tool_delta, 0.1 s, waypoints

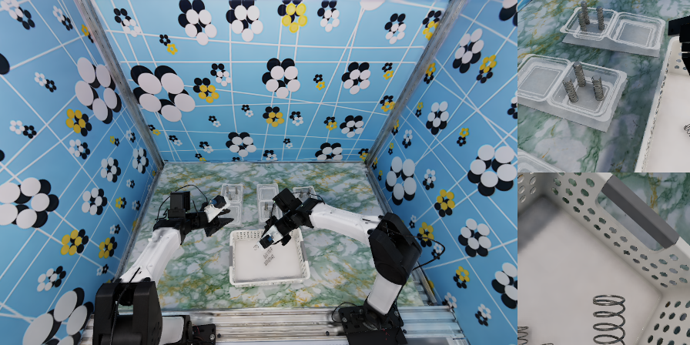R 23 763 333, -66 72 -22, -61 -35 71, 15. L -103 688 396, 79 45 41, 42 9 -91, 35. Camera 878, 1 75 66, 100 -1 0

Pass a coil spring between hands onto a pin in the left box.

R499554472465535513485 L500500501500502500501
